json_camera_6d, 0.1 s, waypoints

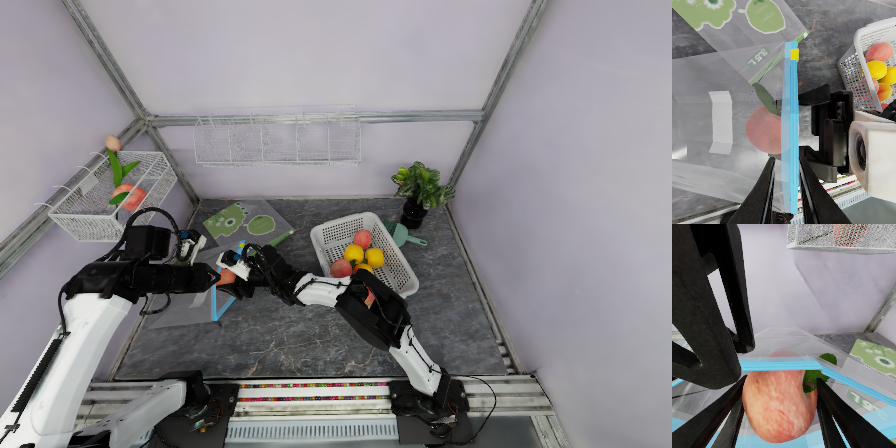R -321 153 694, -98 5 19, 8 -77 64, 68. L -326 142 631, 26 21 94, 97 -11 -24, 21. Camera 791, 0 -64 -77
{"right": {"position": [-0.321, 0.153, 0.694], "rotation": [-0.176, -0.640, -0.748, 0.080, -0.767, 0.637], "gripper": 0.068}, "left": {"position": [-0.326, 0.142, 0.631], "rotation": [-0.053, -0.971, 0.233, 0.965, -0.110, -0.237], "gripper": 0.021}}

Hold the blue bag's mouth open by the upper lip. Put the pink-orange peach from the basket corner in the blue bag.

{"right": {"position": [-0.322, 0.155, 0.698], "rotation": [-0.176, -0.645, -0.744, 0.081, -0.762, 0.642], "gripper": 0.063}, "left": {"position": [-0.326, 0.142, 0.631], "rotation": [-0.052, -0.973, 0.225, 0.965, -0.107, -0.241], "gripper": 0.016}}
